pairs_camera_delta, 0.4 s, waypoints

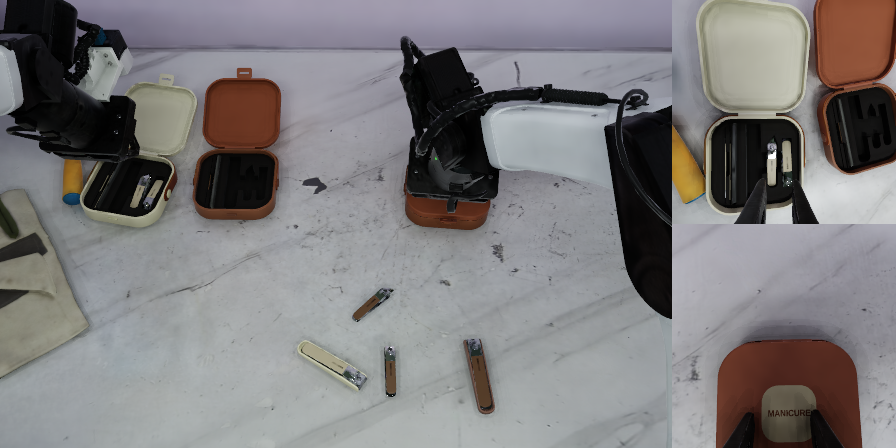R 139 -55 888, 5 11 99, 99 8 -6, 38. L -258 -94 857, 23 20 95, 97 7 -24, 17. Camera 724, -1 -59 -80

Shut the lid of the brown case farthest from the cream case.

R: position x=+5 y=-22 z=-32 rotation rx=-4.4 ry=+0.8 rz=-0.2 grip=+1 | L: position x=+63 y=+44 z=-28 rotation rx=-0.2 ry=+0.3 rz=+0.0 grip=-1
